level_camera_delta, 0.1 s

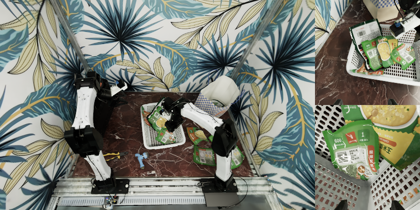R 112 748 407, -4 100 1, 71 2 71, 49. L -174 568 494, 75 60 29, 32 6 -95, 50. Camera 880, 2 78 62, 100 -2 0

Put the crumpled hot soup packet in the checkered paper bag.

R494522504504506496501 L500500500500500500501
